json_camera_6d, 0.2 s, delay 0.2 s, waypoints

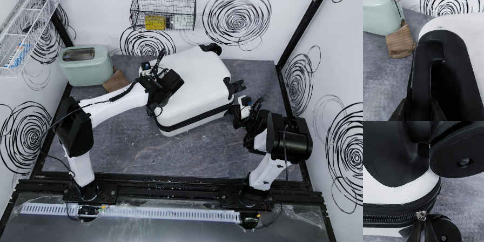R 234 -58 961, -42 -64 65, 90 -38 22, 6. L -135 -127 879, -34 -29 89, 92 -31 25, 29. Camera 894, 2 -51 -86
{"right": {"position": [0.234, -0.058, 0.961], "rotation": [-0.105, -0.673, -0.732, 0.901, -0.376, 0.217], "gripper": 0.006}, "left": {"position": [-0.135, -0.127, 0.879], "rotation": [-0.200, -0.906, -0.373, 0.918, -0.306, 0.251], "gripper": 0.029}}

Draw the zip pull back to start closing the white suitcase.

{"right": {"position": [0.219, -0.059, 0.970], "rotation": [-0.111, -0.685, -0.720, 0.807, -0.485, 0.337], "gripper": 0.000}, "left": {"position": [-0.131, -0.111, 0.864], "rotation": [-0.277, -0.879, -0.387, 0.877, -0.396, 0.272], "gripper": 0.022}}
